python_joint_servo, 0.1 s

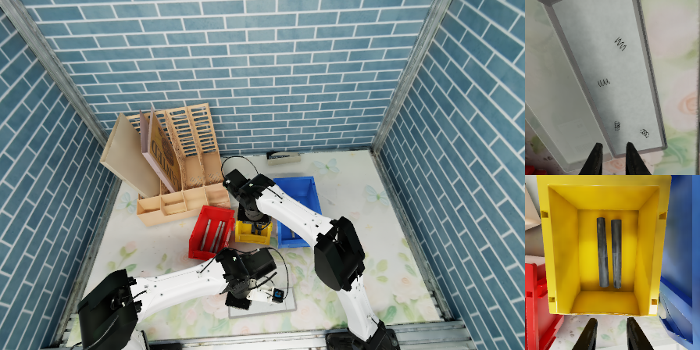R joints 41 123 112 -68 11 49, 360 -24 116, 24 -1 -97, -15 -99 -3, 24. L joints -63 100 67 -54 0 42, 141 20 56, 2 -5 -100, -97 26 -3, 18. Camera -61 -36 888, 62 -2 -79, -6 -100 -2
right.servo_j([0.719, 2.139, 1.947, -1.194, 0.184, 0.857])
right.gripper.move(0.024)
left.servo_j([-1.100, 1.749, 1.175, -0.938, 0.003, 0.726])
left.gripper.move(0.018)

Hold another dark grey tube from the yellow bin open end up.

right.servo_j([0.733, 2.163, 1.965, -1.167, 0.240, 0.888])
left.servo_j([-1.106, 1.769, 1.193, -0.963, 0.001, 0.728])
left.gripper.move(0.019)
